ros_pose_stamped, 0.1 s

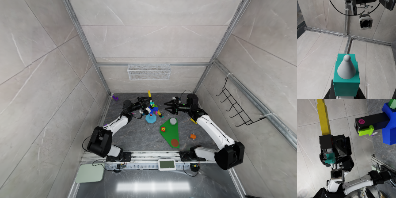R 285 -77 340, 22 96 -19, -21 -14 -97, 50. L 343 48 351, 39 -90 17, -6 -21 -98, 27. Camera -122 65 910, 65 -1 -76, -1 -100 0
right_pose: {position: {x: 0.2845, y: -0.0772, z: 0.3403}, orientation: {x: -0.756, y: 0.155, z: -0.017, w: 0.636}}
right_gripper: {position: 0.0503}
left_pose: {position: {x: 0.3432, y: 0.0484, z: 0.3514}, orientation: {x: -0.173, y: 0.622, z: -0.757, w: 0.105}}
left_gripper: {position: 0.0267}

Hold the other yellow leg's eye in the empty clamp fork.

right_pose: {position: {x: 0.2476, y: -0.0715, z: 0.3380}, orientation: {x: -0.742, y: 0.115, z: 0.036, w: 0.659}}
right_gripper: {position: 0.0514}
left_pose: {position: {x: 0.3024, y: 0.0334, z: 0.3425}, orientation: {x: -0.145, y: 0.639, z: -0.755, w: 0.034}}
left_gripper: {position: 0.0000}
